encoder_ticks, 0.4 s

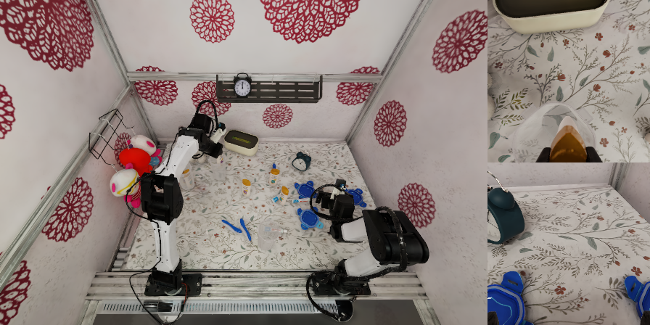R joints -4 91 13 55 10 1, 355 -349 93, 92 -21 -33, -20 -98 4, 93. L joints -12 120 112 -52 12 16, 505 167 194, 46 -30 -84, -53 -85 2, 22. Camera -130 53 879, 64 0 -77, 0 -100 0
2007,3079,2192,2678,2159,2060,93,1914,3408,3323,1459,2187,2235,22

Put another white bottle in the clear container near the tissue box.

2007,3079,2192,2678,2159,2060,93,1917,3377,3183,1596,2198,2232,17
